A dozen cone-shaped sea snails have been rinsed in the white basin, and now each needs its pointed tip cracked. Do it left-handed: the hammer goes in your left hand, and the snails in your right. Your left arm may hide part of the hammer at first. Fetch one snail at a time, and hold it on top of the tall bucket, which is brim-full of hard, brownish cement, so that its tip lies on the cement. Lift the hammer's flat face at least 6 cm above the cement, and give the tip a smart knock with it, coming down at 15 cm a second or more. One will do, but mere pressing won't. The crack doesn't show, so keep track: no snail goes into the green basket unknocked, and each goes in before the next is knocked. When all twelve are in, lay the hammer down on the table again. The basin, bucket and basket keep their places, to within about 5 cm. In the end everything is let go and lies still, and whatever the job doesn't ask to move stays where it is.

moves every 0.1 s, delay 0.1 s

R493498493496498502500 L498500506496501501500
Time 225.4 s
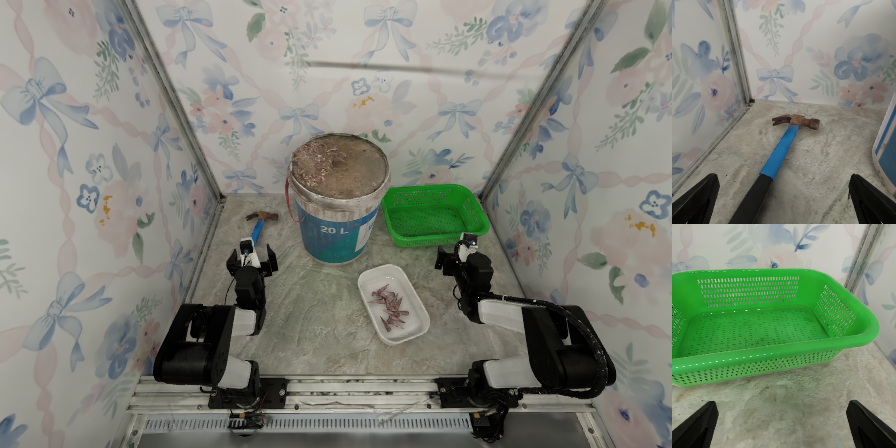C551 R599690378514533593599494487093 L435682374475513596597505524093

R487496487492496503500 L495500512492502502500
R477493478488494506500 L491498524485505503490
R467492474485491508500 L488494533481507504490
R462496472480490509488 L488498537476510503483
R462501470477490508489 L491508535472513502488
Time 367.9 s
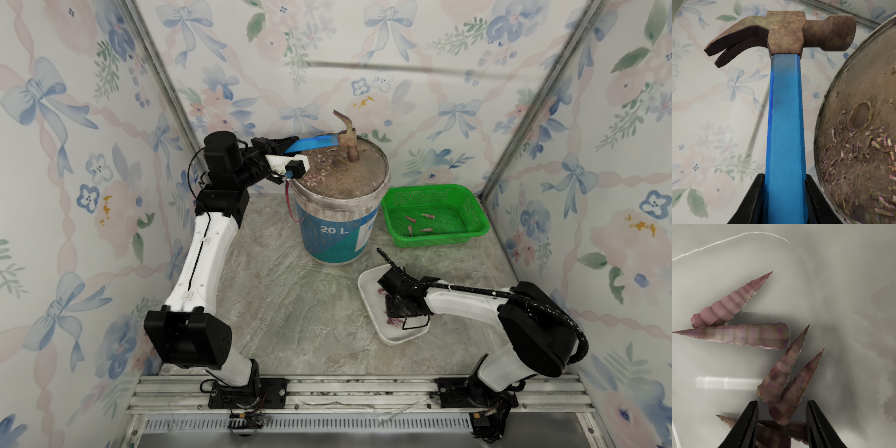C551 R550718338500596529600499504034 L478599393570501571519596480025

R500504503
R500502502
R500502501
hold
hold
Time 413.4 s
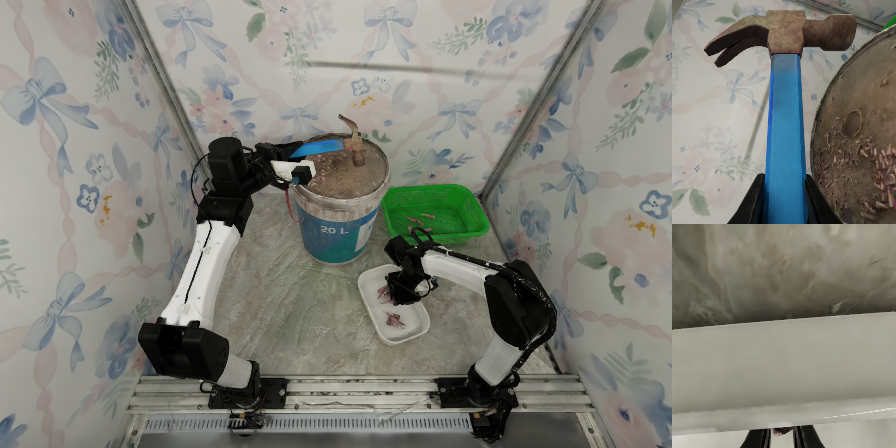C551 R547709342483598493527498404015 L481600388569502573519596480025

R500494502
hold
R501503499
R500502500
R500502500
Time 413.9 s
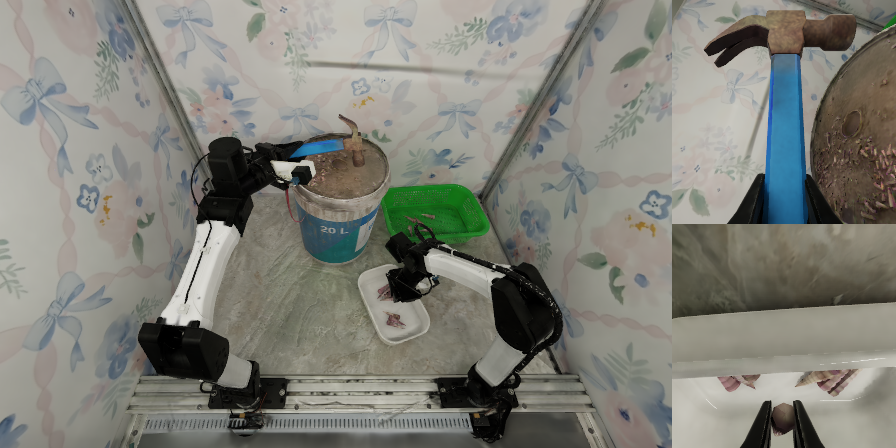C551 R547707342483598494527499404015 L481600388569502573519596480025

R500502500
R500502500
R500502500
R500502500
R500502500
R500502500
R500491499
R500480500
R500465500505497501490
R500454500509495503490
R502447497513493504490
R501456497511492503490
R500457498511491502490
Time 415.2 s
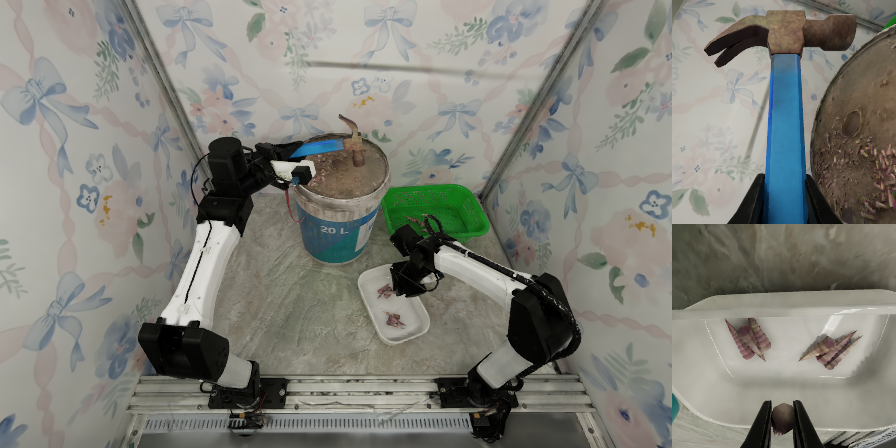C551 R547693343480598503530510405014 L481600388569502573519596480025

R501458499511491502490
R501453500513491502490
R501458500512492503490
R500457503513492502490
R500457504513492502490
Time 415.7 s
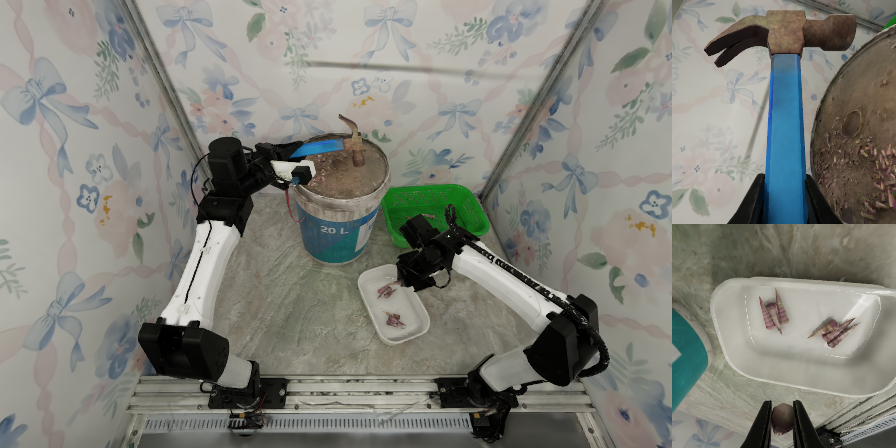C551 R548680343477596513536521409014 L481600388569502573519596480025

R499452507515491502490
R499458505513492502490
R499457507514492502490
R498457509514493501490
R497452512516493501490
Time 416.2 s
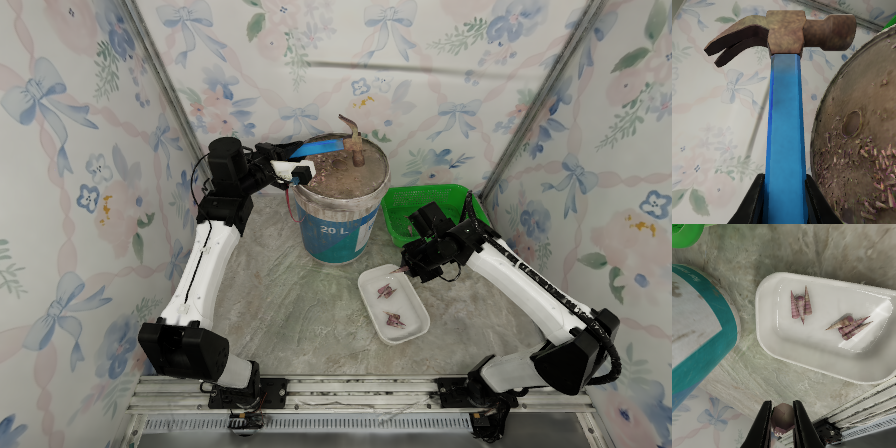C551 R548664346473593526541535416014 L481600388569502573519596480025

R497459511514494501490
R497460512514494501490 L499500502
R496461514514493500490 L498500504
R495455518516493501490 L497501505
R494464517513494500490 L497500505
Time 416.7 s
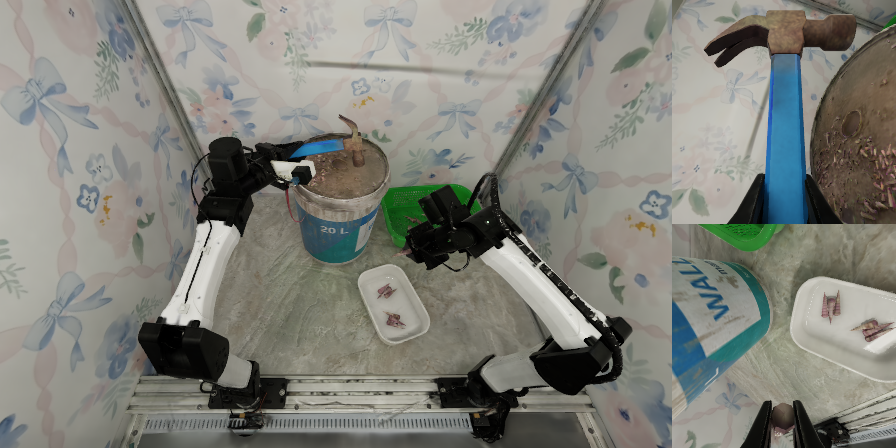C551 R547649351469587539544549424014 L481600389569502573519596480025

R494467520513495500490 L496499505
R494467523513495499490 L494497505
R492461527515495500490 L494496506
R494466523514496500490 L495494505
R493467524514496500490 L496492504503501500490
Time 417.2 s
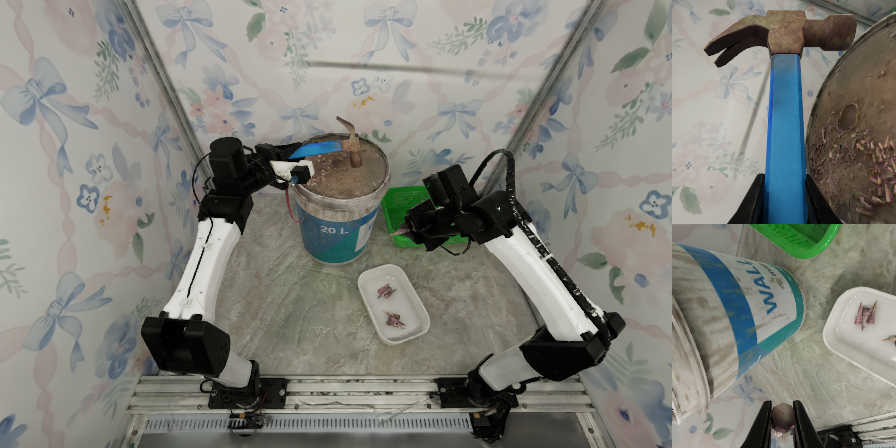C551 R543634359465579551547561436014 L480603392568504573519595477025

R493467528515497499490 L497490502504502500490
R490462534517497500490 L497489501504502500490
R492469529515497499490 L498489500504502500490
R491470531515498499490 L498489500504501500490
R489470535517498500490 L499490499504501500490
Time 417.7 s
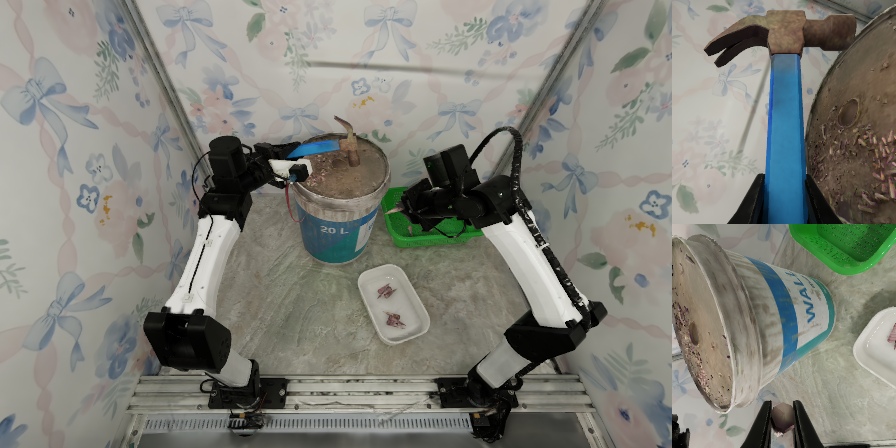C551 R540625368465572560549569446014 L479603393568504573519595477025

R486467541518498500490 L499490499504501500490
R488473535516498500490 L499490499504501500490
R486475540517498500490 L499490499503501500490
R485480542518498500490 L499491499503501500490
R481479548521498501490 L499494499
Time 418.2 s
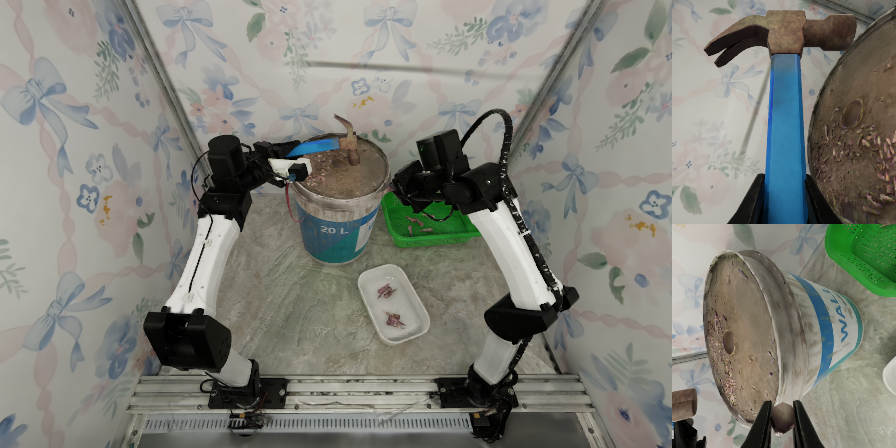C551 R535619380464564568551575457014 L479601393569502573519596479025

R480489548520498501490 L500498499
R481495544519498502490
R484500539517499502490
R487497534516499503490
R490485527517499504490
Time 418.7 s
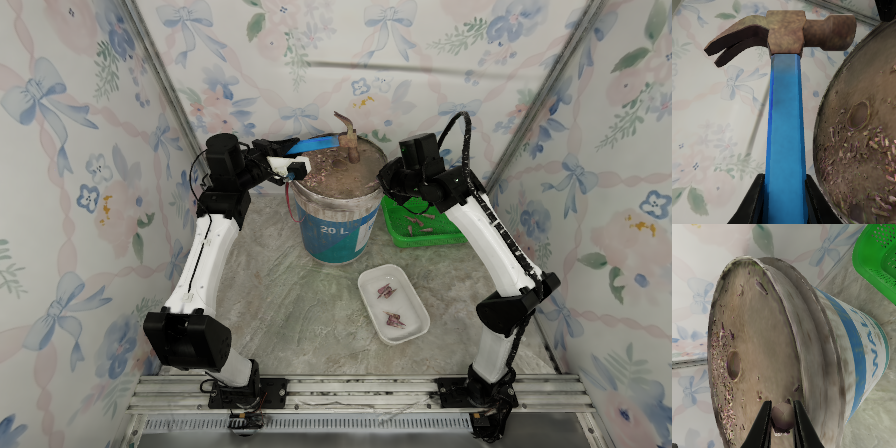C551 R529625393464556575552578466014 L479600393569501572519596480025

R493488519513499503490
R496492513510500502490
R498496508508500501490
R499499506507500501490
R500501506505500500490
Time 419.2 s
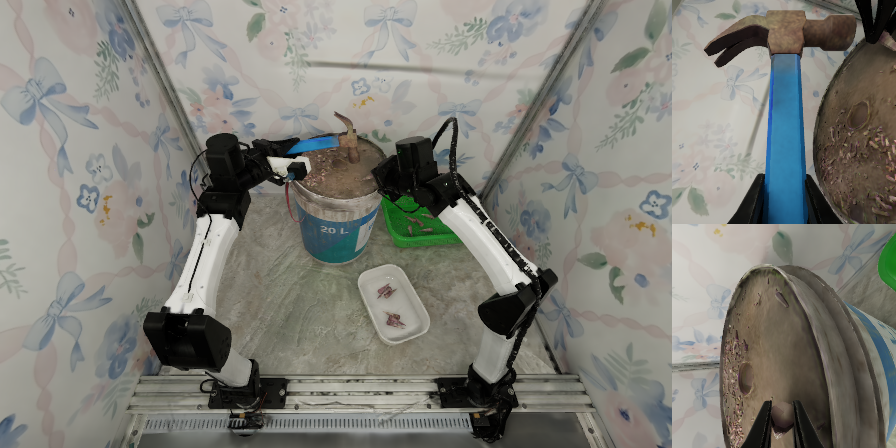C551 R527625397463549579550582472014 L479600393569501572519596481025

R500504507504500499490
R499507507503500499490
R499508506503499499490
R500508504
R500508503
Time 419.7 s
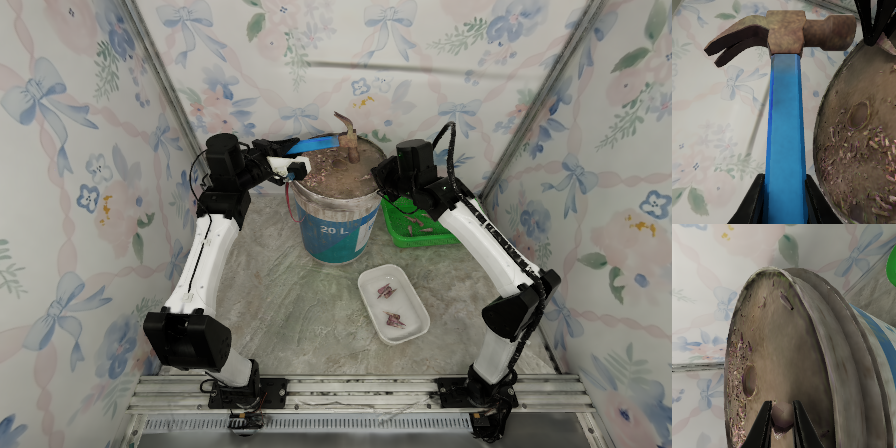C551 R527625398462545581548584476014 L479600393569501572519596481025

R500508503
R500508503
R501508502500499497490
R501508502499499497490
R501508502499500497490
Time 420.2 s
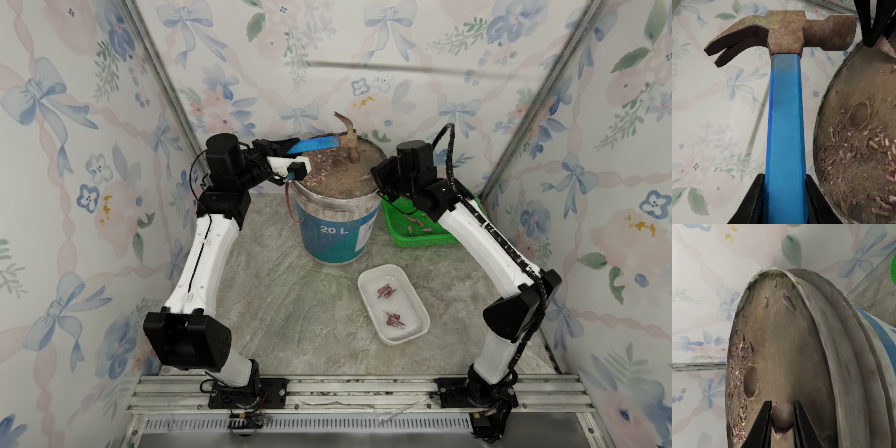C551 R527625398461544581548585477014 L479600393569501572519596481025

R501508501
R501508501
R501508501
R501508501
R501508501
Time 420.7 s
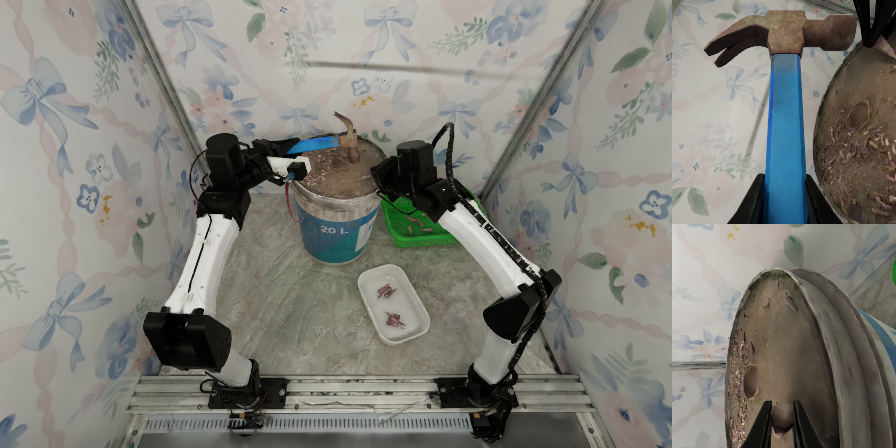C551 R527625399461544581549584478014 L479600393569501572519596481025

R501507501
R501507501 L504501502
R501507501 L506500504
R501507501 L508499505
R501507501 L506499505
R501507500 L507497506
R501507500 L506494507
R501506501 L508491507
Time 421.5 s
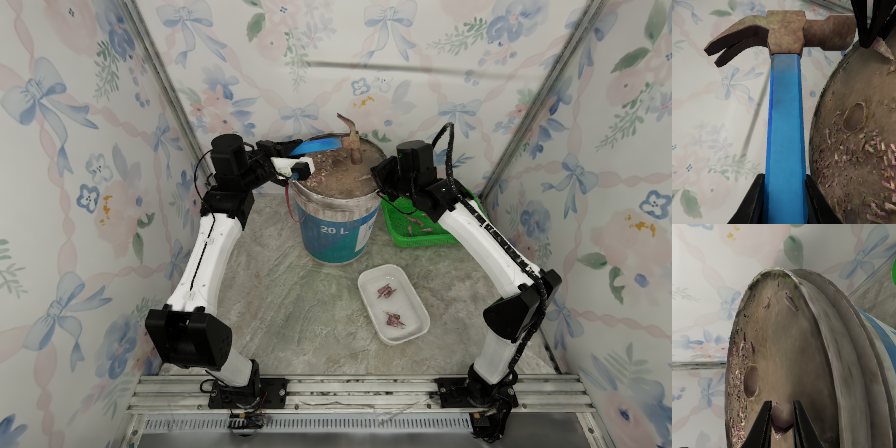C551 R527625399461544581549584478014 L481602394569503573519596479025

R501506501 L508490505
R501505501 L505490503
R501505501 L502490502
R501505501 L501490502
R501505501 L501490502
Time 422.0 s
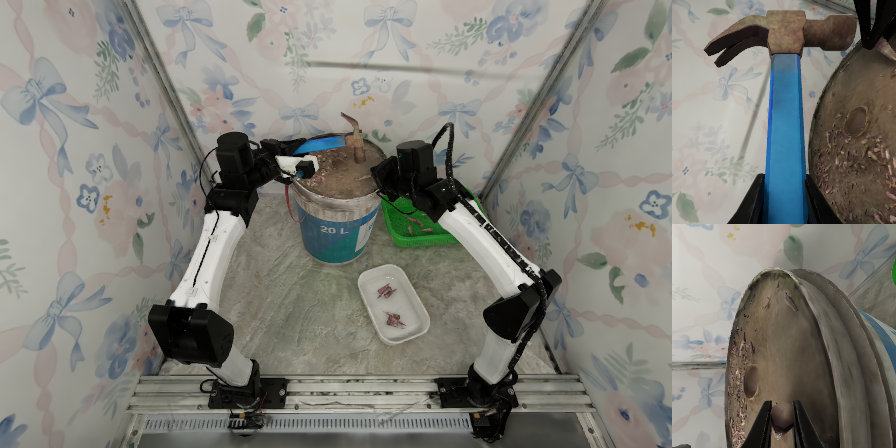C551 R527625399461544581549584478014 L483602395568503573519596478025

R501505501 L501491502
R501505501 L501492501
R501505501 L501495500
R501505501 L501497500
R501505501
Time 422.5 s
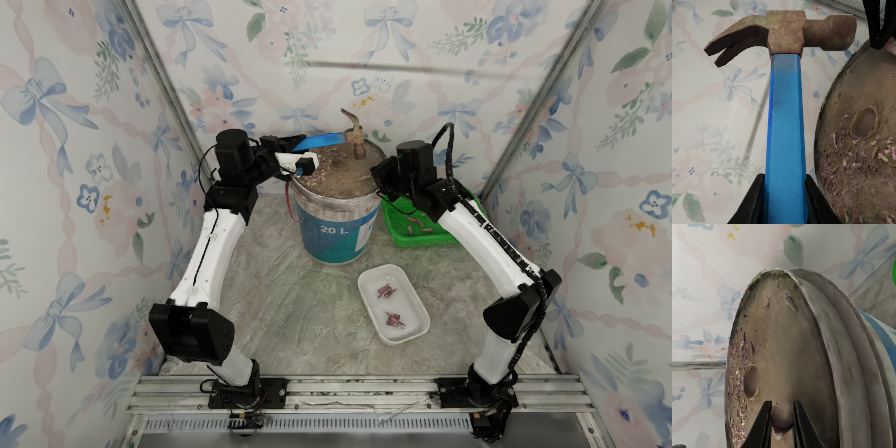C551 R527625399461544581549584478014 L483600395568502573519596480025

R501505501
R501505501
R501505501
R501505501
R501505501 L501499498
R501505501 L503499497
R501505501 L503514497506500506490
R501505501 L502529498512500512490
R501505501 L499543498517499517490
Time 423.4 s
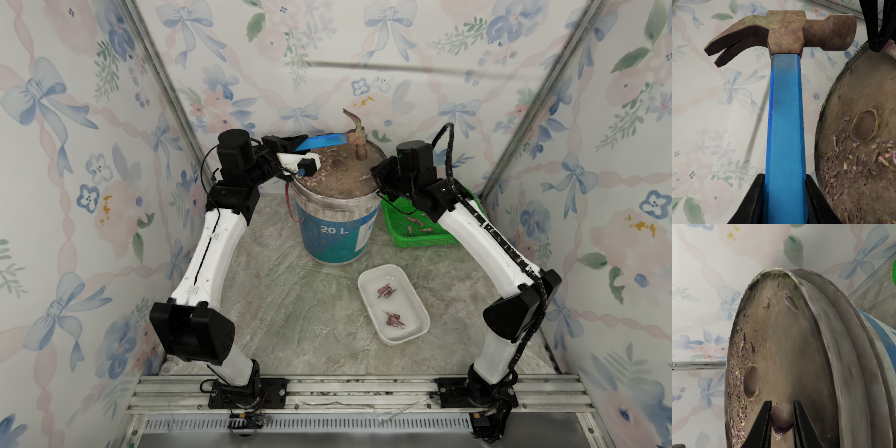C551 R527625399461544581549584478014 L484602396569502572516597482025

R501505501 L498545497520499520490
R501505501 L498536494525500521490
R501505501 L498528491528500523490
R501505501 L498518496513499514490
R501505500 L499507501498499506490
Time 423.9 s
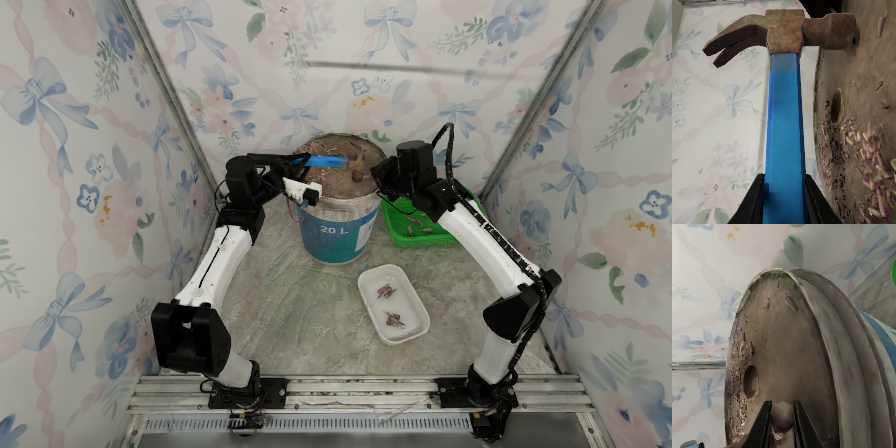C551 R527625399461544581549584478014 L484611393570494572496599512025

R501505501 L499497505487499499490
R501505501 L498499505487499497490
R501505501 L494492501486499493490
R501505501 L490489498485499490490
R501505501 L489486497484500489490
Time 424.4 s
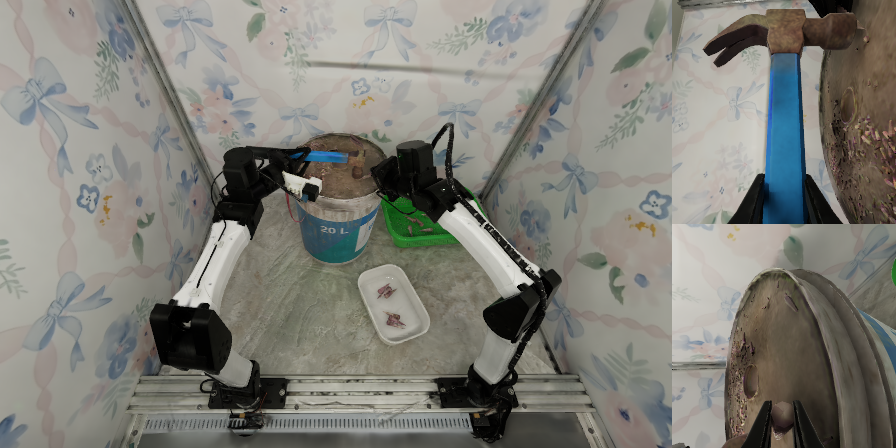C551 R527625399461544581549584478014 L484607394569499572499600502025

R501505500 L488484497486500489490
R501505501 L491493498488500492490
R501494501 L490497498484500488490
R501482500 L489499498479501484490
R501483500 L489500499482501486490
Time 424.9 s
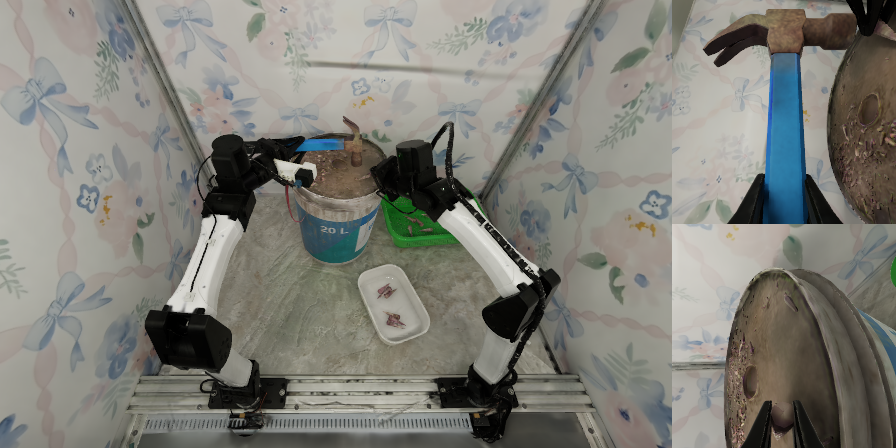C551 R526625399462545581550583477014 L481599393569499572509599493025

R501485498 L492501499487500491490
R501485497502500503490 L496505499491500495490
R501485497503500503490 L499507499493501497490
R501484497503500503490 L499507500494501497490
R501484497503500503490 L499505499495501498490
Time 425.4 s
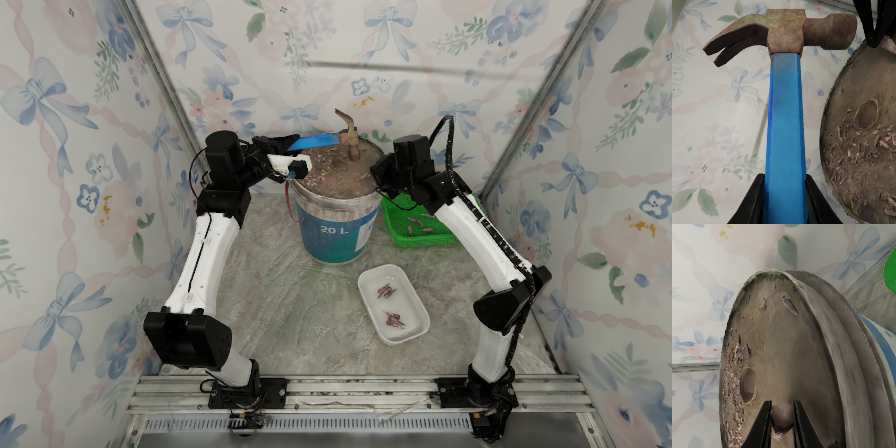C551 R526625400464548580552581474014 L479598393569500573517597484025

R501485497503500503490 L499505500497500498490
R501485497503499503490 L498504500
R500486498503499503490 L498502501
R500486498503499503490 L498502500
R499486498503499503490 L499502500
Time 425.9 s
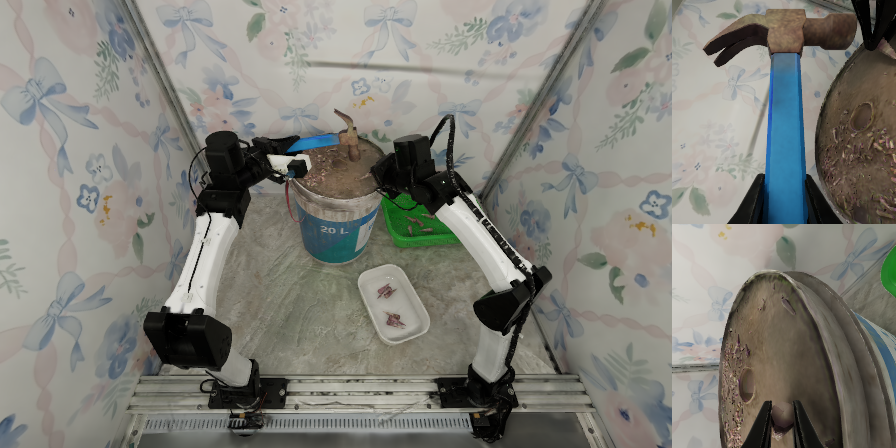C551 R527625399464549579552581473014 L479599393569501573519596480025

R499486498503499503490 L500502500
R498486498503499503490 L500502500
R497487499504499504490
R497487499504499504490
R496487500504499504490 L500498499
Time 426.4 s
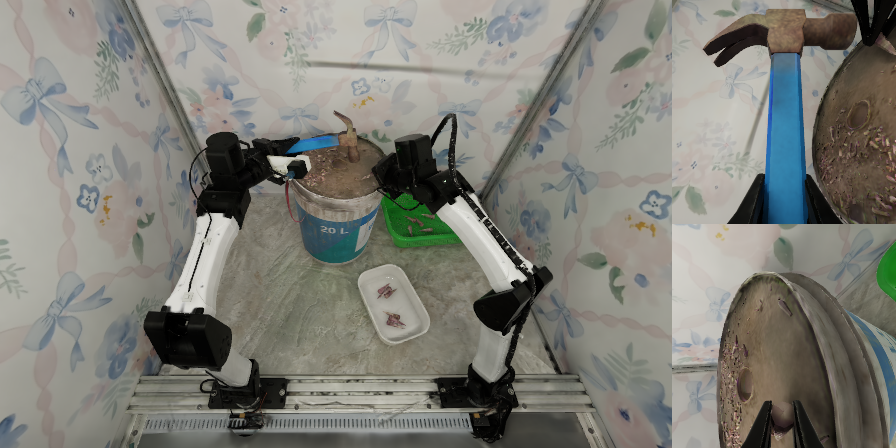C551 R528625399465550579553580473014 L479600393569502573519596479025

R496487499504499504490 L500497499
R497488500504499503490 L500496499
R498489500504500503490 L500496498
R499491499503500502490 L500496498
R499494499 L500496498
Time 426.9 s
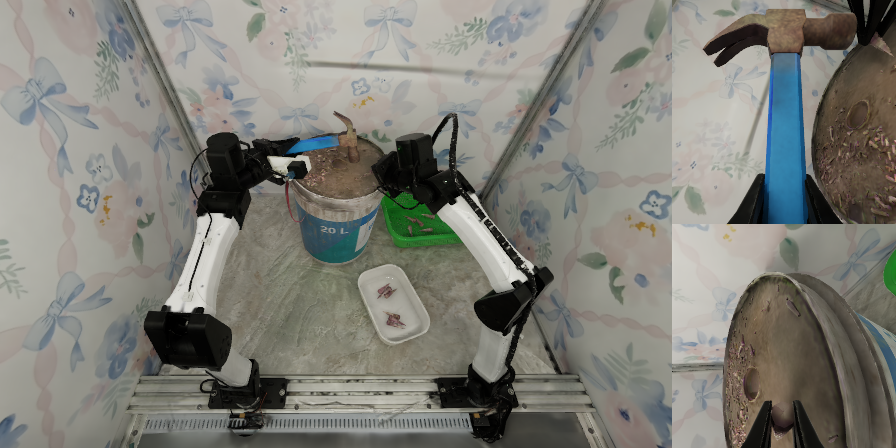C551 R527623399463547580551582475014 L479600393569502573519596479025

R500497500 L500497498
L500498498
L500498499
L500498499
R505495498 L500498499
R511489495499501500490 L500498499
R524484492498503499490 L500498499
R535481489497505498490 L500498499
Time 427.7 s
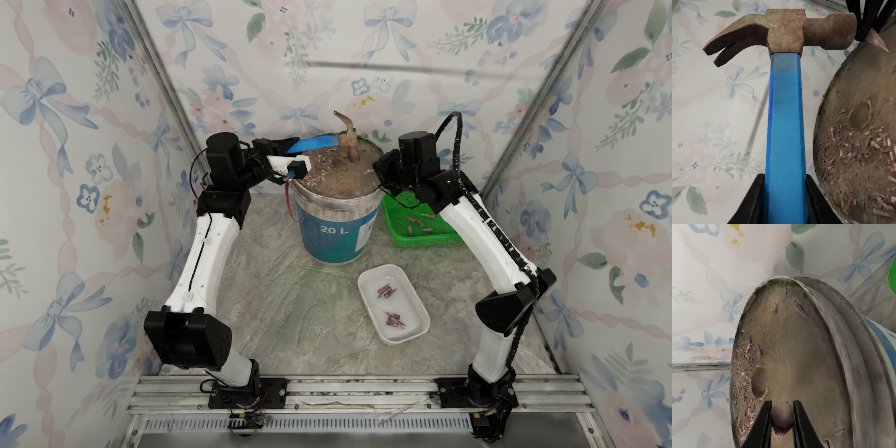C551 R529619399463545581550583476014 L479600393569501573519596480025

R543484488495506496490 L500498499
R547491487493506495490
R548498488492506494490
R547507489490506493490
R543518494490505492490
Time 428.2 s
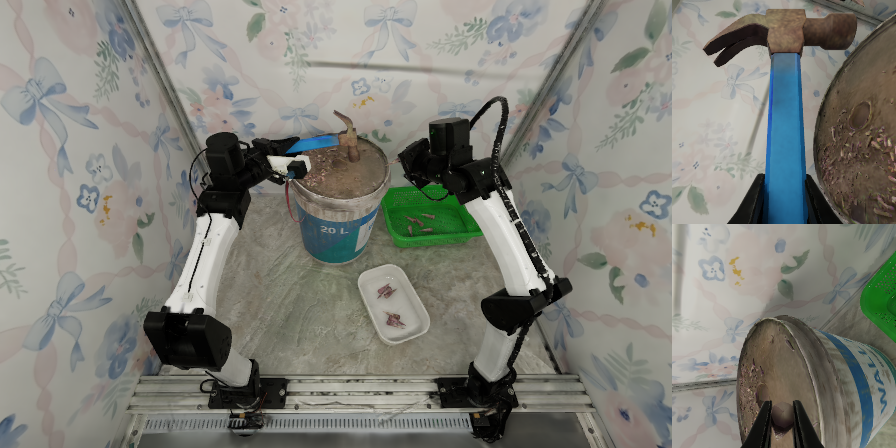C551 R545612397472548583548582469014 L479600393569501573519596480025

R539526499490504493490
R536534502489504493490
R528541507489503493490
R519545511490501493490
R514547513491500494490
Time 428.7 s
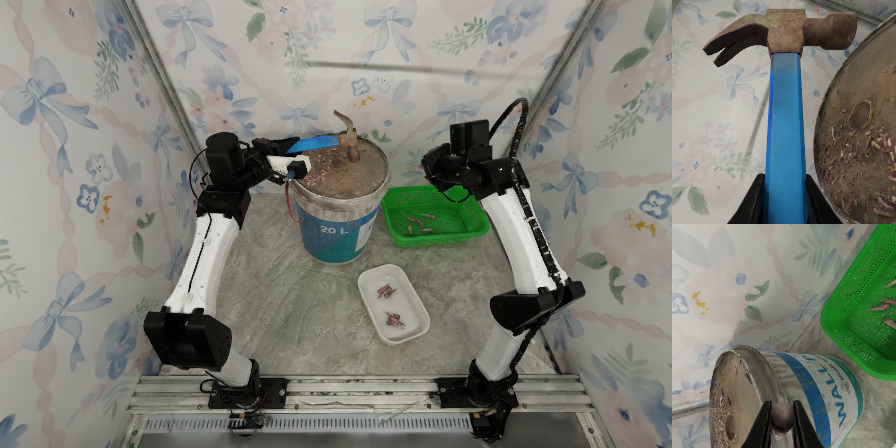C551 R563623399484560579549574454014 L479600393569501573519596480025

R509543516493498495490
R506539519495498496490
R504538521496498496490
R502545524494497495490
R500554526492497495490
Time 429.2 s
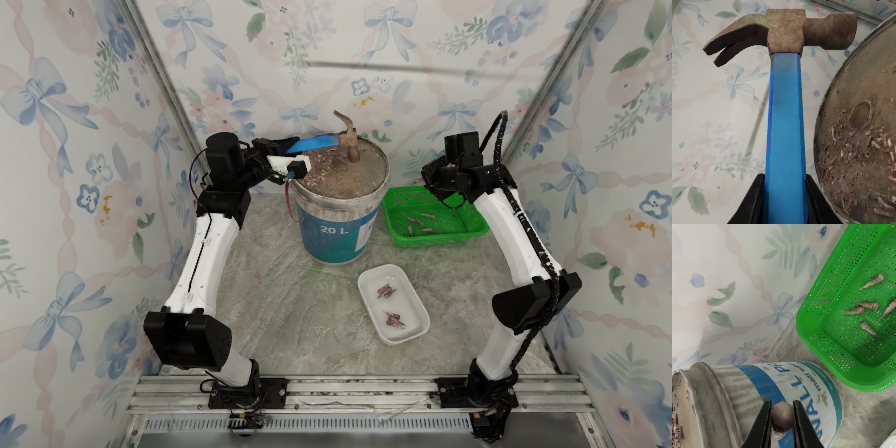C551 R566636404487565575552569449014 L479600393569501573519596480025

R500559527491497495490
R501561525490497495490
R501558524490497495490
R501556524491496496490
R501556523491496496490
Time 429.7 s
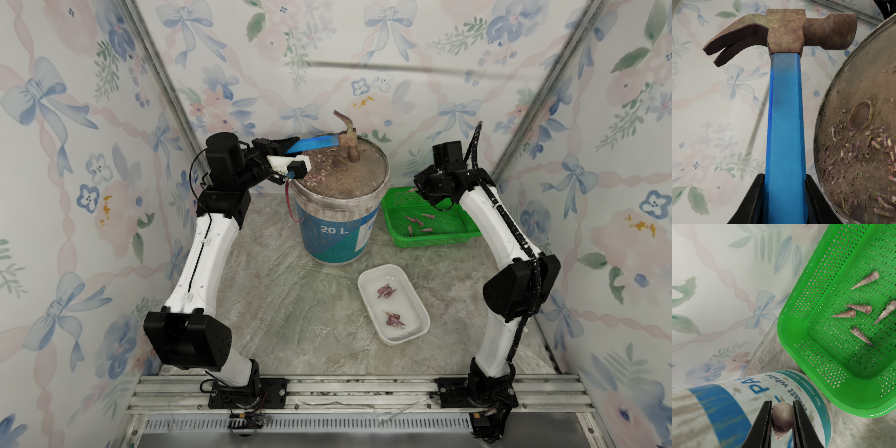C551 R567654413489573568555561443014 L479600393569501573519596480025

R502555522491496496490
R502555521491497496490
R502554521491497496490
R503551521492497497490
R504549520493497497490
